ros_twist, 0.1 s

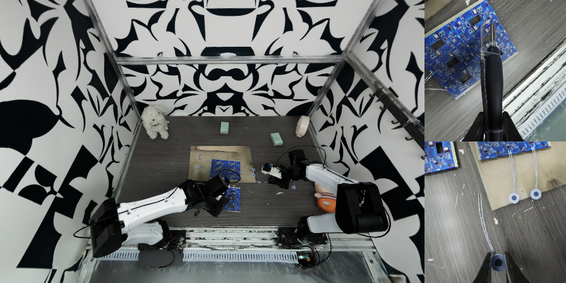R 247 -211 54, 18 50 -85, 95 -32 1, 16. L 104 64 115, 8 -36 -93, -65 -73 23, 18. Camera -131 93 900, 60 -2 -80, -3 -100 0

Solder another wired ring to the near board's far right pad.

right_twist: {linear: {x: -0.085, y: 0.111, z: 0.000}, angular: {x: 0.00, y: 0.00, z: 0.00}}
right_gripper: {position: 0.013}
left_twist: {linear: {x: 0.000, y: 0.000, z: 0.000}, angular: {x: 0.00, y: 0.00, z: 0.00}}
left_gripper: {position: 0.000}
